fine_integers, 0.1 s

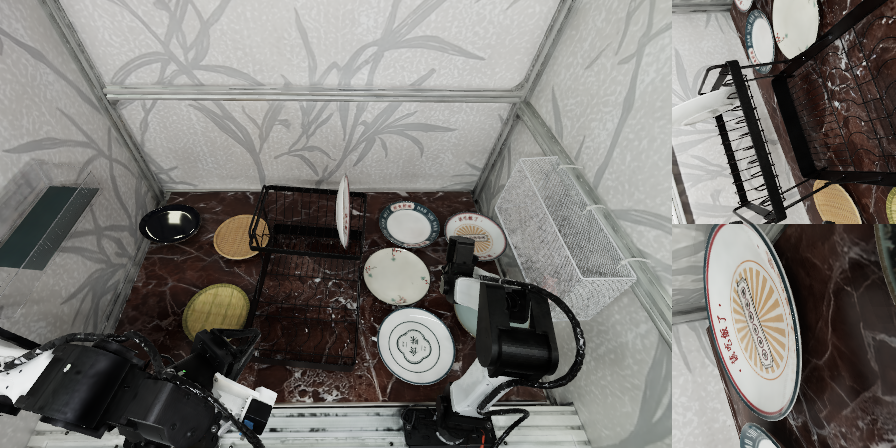R 401 -420 78, 66 -45 -60, -51 31 -80, 27. L 77 91 340, 63 -54 -55, -42 36 -83, 33. Camera -114 -41 887, 63 -2 -78, -1 -100 1
40135,-42010,7763,-11995,21848,-11192,2746,7700,9104,33988,-10253,22397,-12047,3271

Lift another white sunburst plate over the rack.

41429,-42792,7846,-11577,21827,-11230,2852,7724,9126,33997,-10247,22380,-12040,3374
